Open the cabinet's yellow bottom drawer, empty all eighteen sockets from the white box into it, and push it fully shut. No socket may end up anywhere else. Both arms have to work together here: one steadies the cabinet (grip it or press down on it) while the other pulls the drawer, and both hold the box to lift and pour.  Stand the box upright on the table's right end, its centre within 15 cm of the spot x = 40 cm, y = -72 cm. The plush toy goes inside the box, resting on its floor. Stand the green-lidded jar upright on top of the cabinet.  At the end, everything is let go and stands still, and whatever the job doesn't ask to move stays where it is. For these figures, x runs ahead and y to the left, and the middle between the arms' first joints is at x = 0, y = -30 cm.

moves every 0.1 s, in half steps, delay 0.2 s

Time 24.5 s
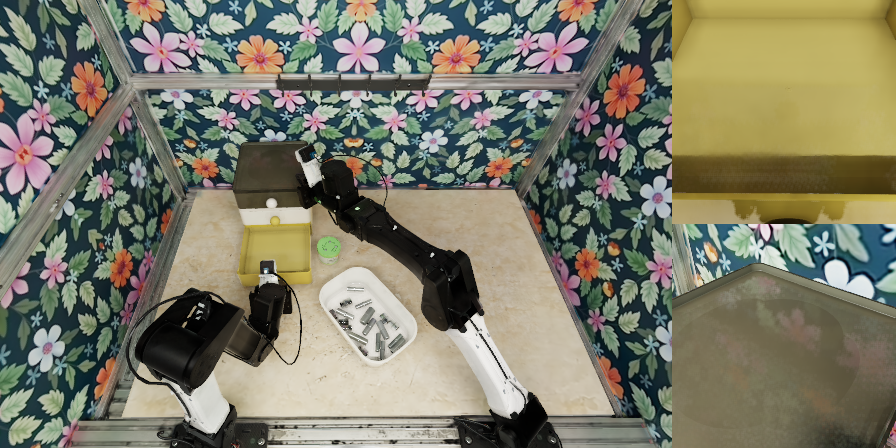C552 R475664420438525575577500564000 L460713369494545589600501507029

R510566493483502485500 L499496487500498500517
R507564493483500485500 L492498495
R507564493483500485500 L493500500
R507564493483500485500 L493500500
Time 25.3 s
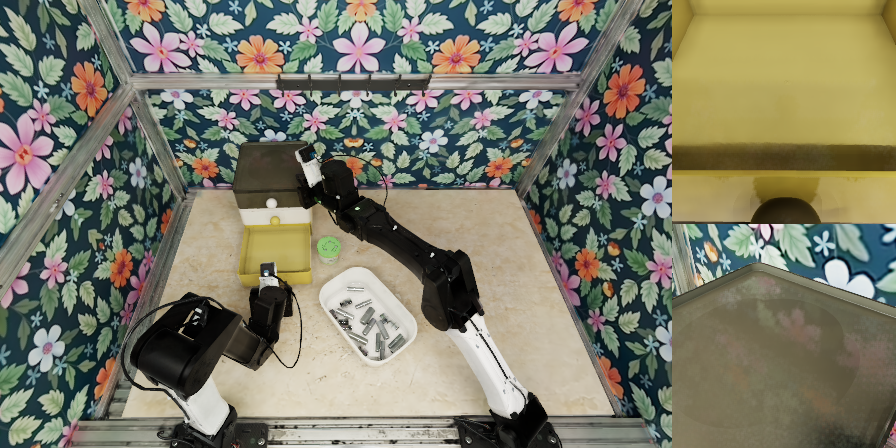C552 R475664420438525575577500564000 L460713367493546589600501507051

R507564493483500485500
R507564493483500485500
R507564493483500485500
R507564493483500485500
R511554488484500486500 L496508483492498503500
R516542485484500486500 L491516468483496506500
R532524465481500486500 L500504445469496503500
R548504450481500486500 L515490431460498500500
R579504420474500479500 L544460431444498484500
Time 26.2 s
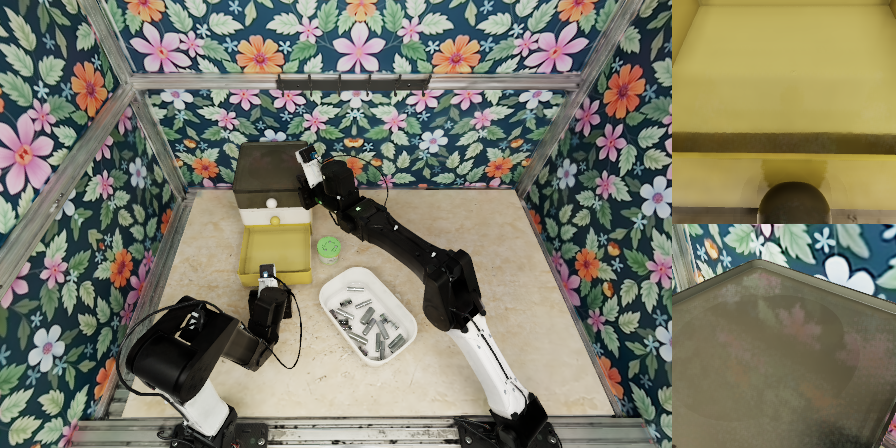C552 R476664418438527574577500564000 L459713364492550586600503508051

R601502401469500475500 L564442437429496472500
R615516390464502471514 L572440442421492463500
R613508391469500475508 L569456434415490460500
R612492397474500481511 L558482420409486463495
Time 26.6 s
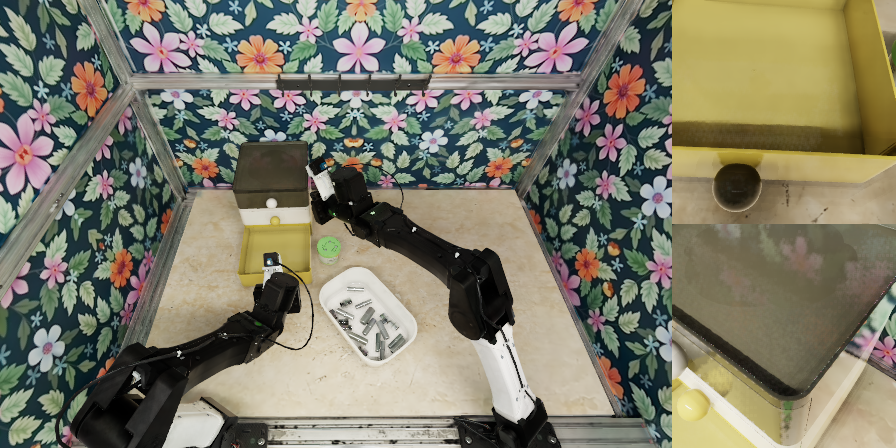C552 R490674402445552565576500564003 L471696362501564577599488508051

R611484399476500485500 L552494414406484466495
R608492401472500482512 L547504410405478471493
R606506398465498480509 L544502407409474473500
R605516394458496475513 L543504405409470478495
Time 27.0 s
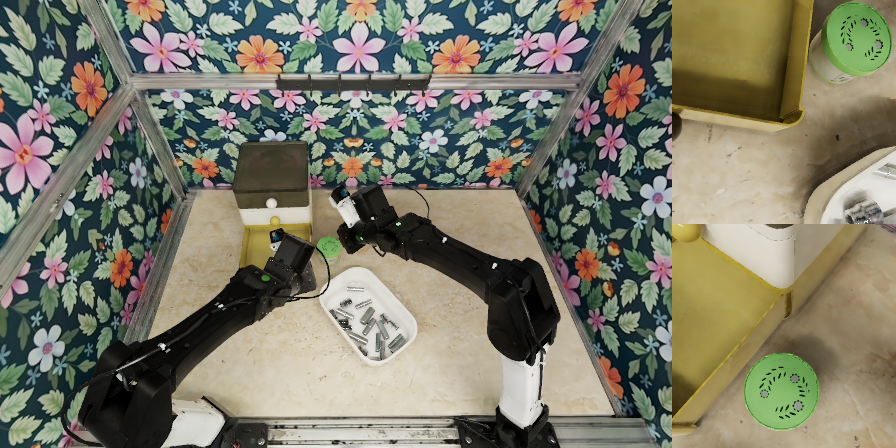C552 R509682383456574551577502564017 L481687357512585551594473523045

R610522390450496471509 L542504403411466481500
R603514395444496469514 L544512414416464485500
R598508398440496467510 L547518422422464491500
R581492419444496469505 L548540438439472494500
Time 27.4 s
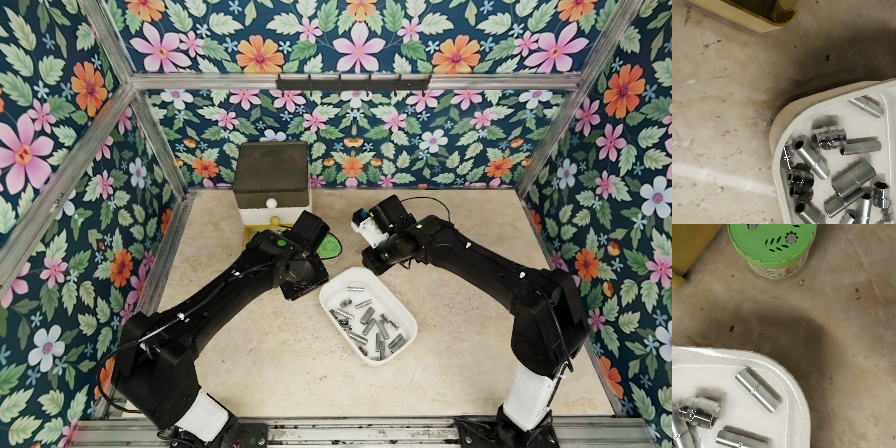C552 R526691366472592526577505563035 L489686349518596520585475547041

R565486441447498473500 L547554451456480498500
R543500470459498481500 L530554459469490501500
R527514487470500486500 L514546467479496501500
R512516497485500495500 L503532475485498503500
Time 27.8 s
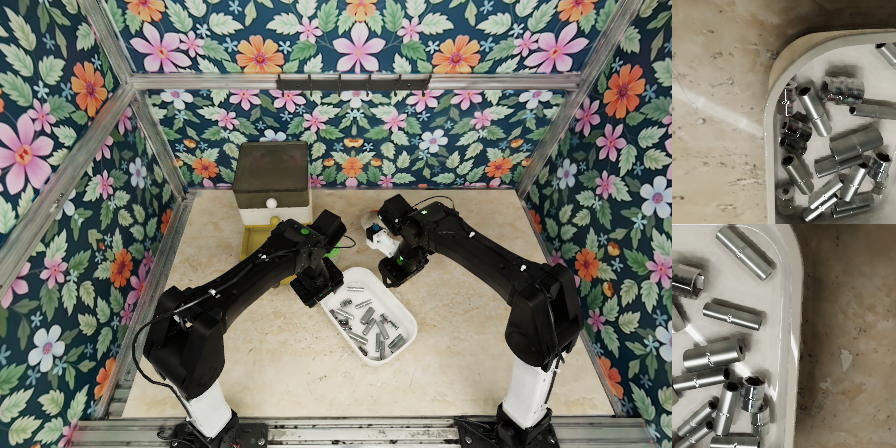C552 R537693356488599499578510561039 L497692344519598501579485560041

R495510508499500503500 L501520480488500503500
R492496513507500507500 L502512484489500502500
R491492515508500509500 L501512483489500502500
R489486519508500509500 L501510483489500502500
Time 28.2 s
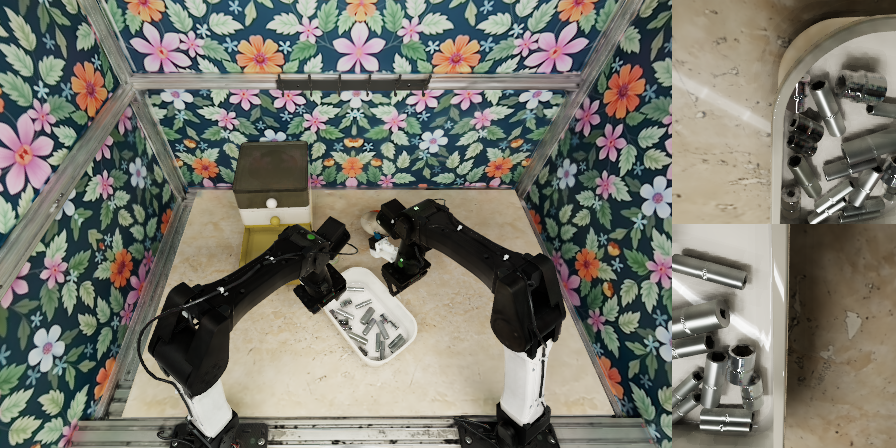C552 R540698354494599489579512560039 L497695343518598499578486561041

R487484520511500510500 L500512481488500503500
R487484520511500510500 L499510484489502502500
R489484519511500510500 L499506487492502503500
R491484515508500509500 L498500489
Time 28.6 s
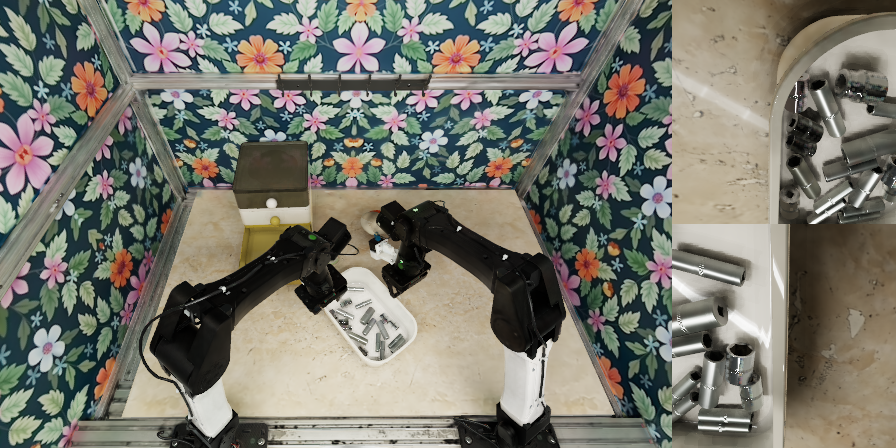C552 R540699354493599489579512560039 L497696342518598497578487561041

R493484512507500507500 L498498494
R497484509505500504500
R497484507
R499484506
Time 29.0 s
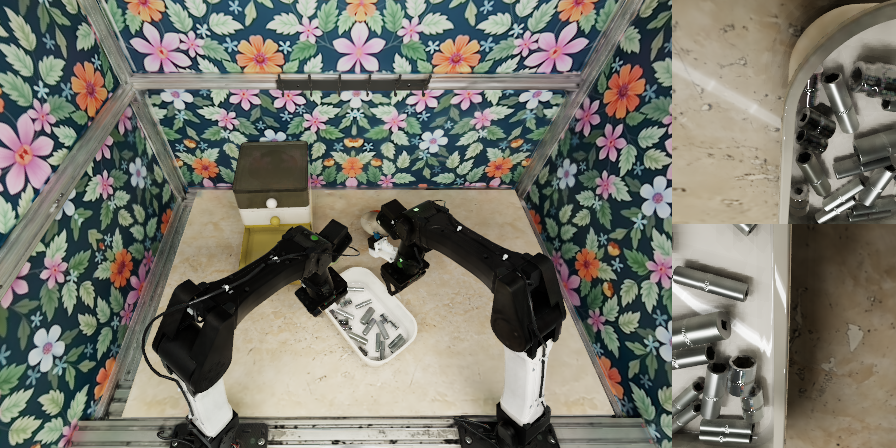C552 R539699355491599491579513560039 L497697341517598495578490561041

R498486504 L500498504
R499490503 L500498504
L500498504
L500496504
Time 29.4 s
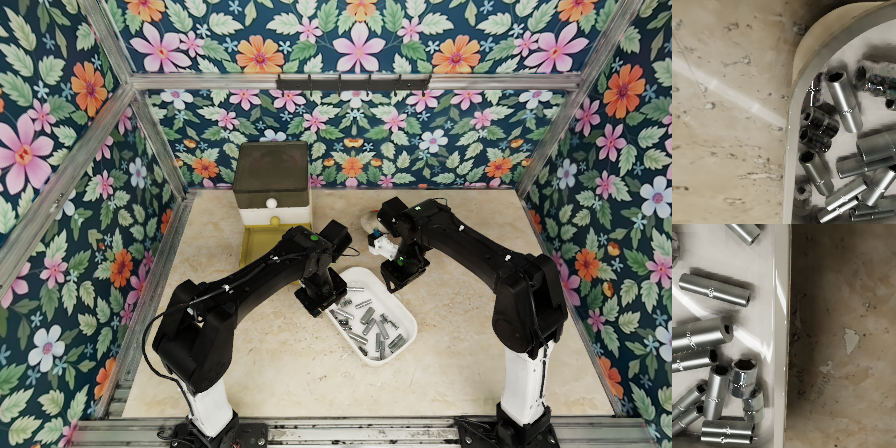C552 R538697356490599493578512561039 L497697340517598494578490561041

R502502496 L500498504
R502502496
R502502496
hold
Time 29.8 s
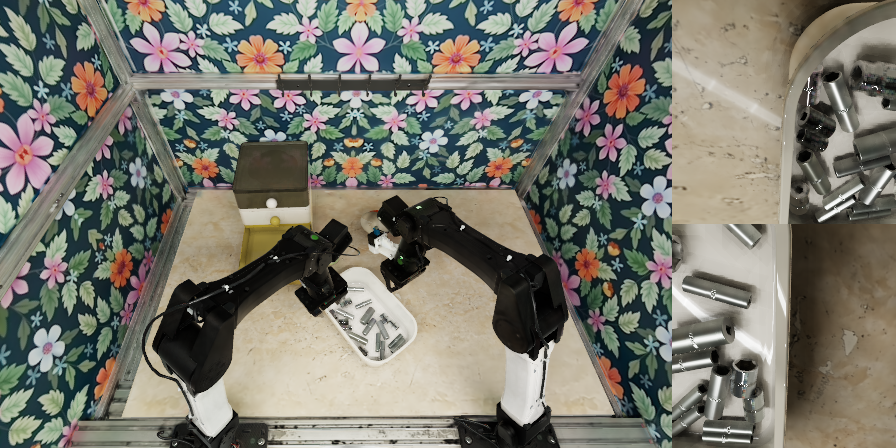C552 R538696356490599493578512561039 L497696341517598495578489561041

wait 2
R498508504503502501500 L505510508503502498500
R494514509 L511518517507504496500
R491528508504502502500 L514544522507506496500
R488544508504504502500 L513566520505506497500
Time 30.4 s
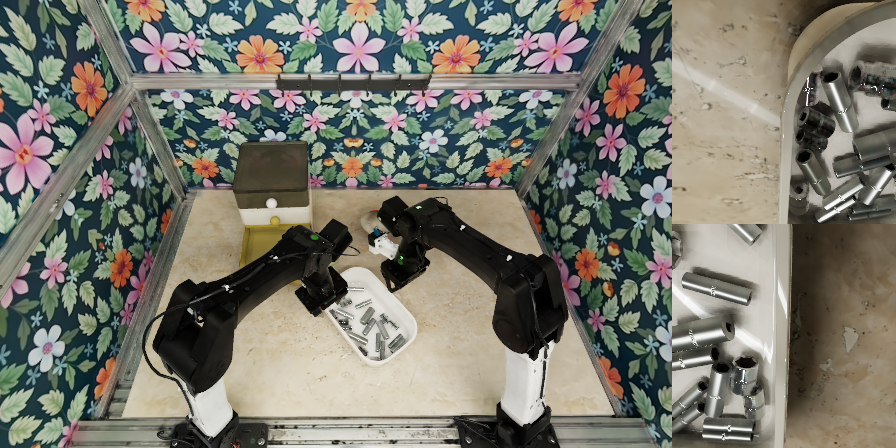C552 R538696356490599493578512561039 L498697342518598496579488561041

R491558504 L508578509
R488562503 L508576502500502500500
R487562501 L505554497500500500500
R487564499500504500500 L503540493498500501500
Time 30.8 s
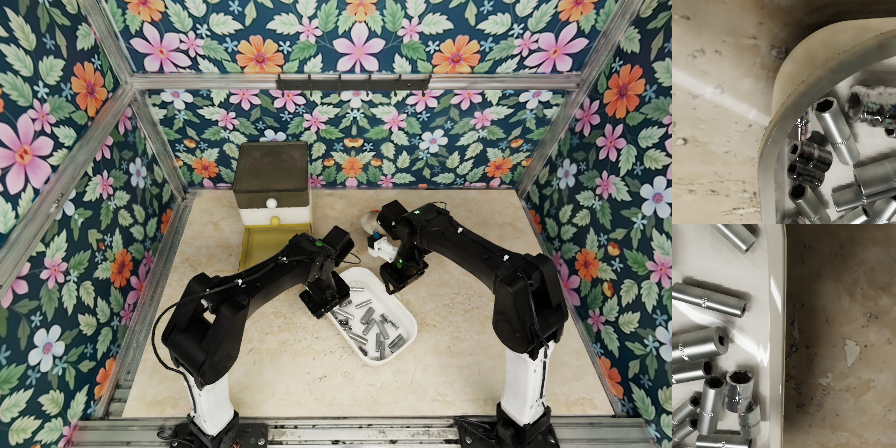C552 R538702356489599494579512560039 L499707343518598495580489559041

R490558495 L501524494
R492550491496502498500 L500516493
R493542493 L500512493
R495536492495500496500 L499510491
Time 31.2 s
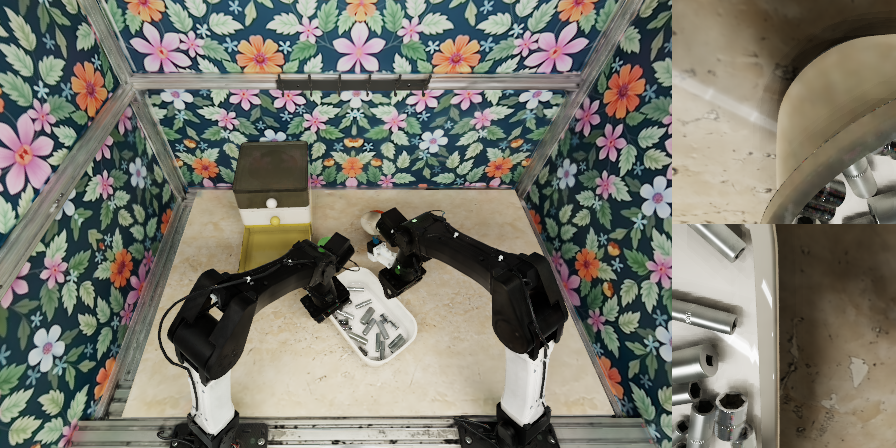C552 R537706356488599496580512559039 L499711343518598495580489559041

R495534492495500496500 L499510491
R496534491495500496500 L499510491
R496534491495500496461 L497510492498498501460
R496534491495500496461 L498506494500498500460
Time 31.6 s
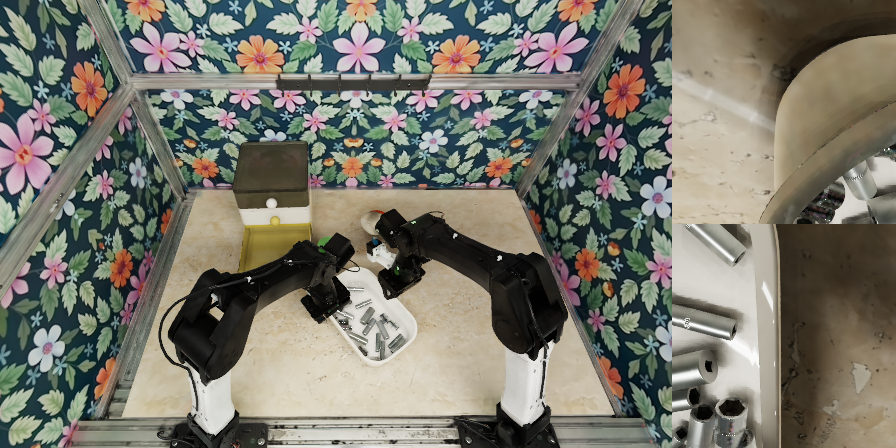C552 R537707356488599496579512559039 L499711343517598495580489558041

R497528492495500496483 L499502498500498500482
R502526496497500495495 L499500498499500498495
R502526496497500495495 L499500498500500500495
R501526494497500495495 L499500498500500500495
